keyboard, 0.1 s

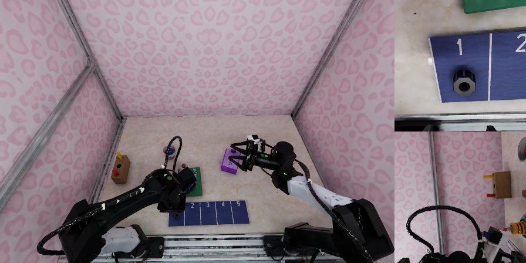R 139 626 410, -94 4 33, 2 100 -6, 80. L -103 785 238, -2 100 -2, 100 1 -5, 43. Camera 884, -1 77 64, 100 1 0

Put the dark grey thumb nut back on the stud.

L> a1 f5 s1
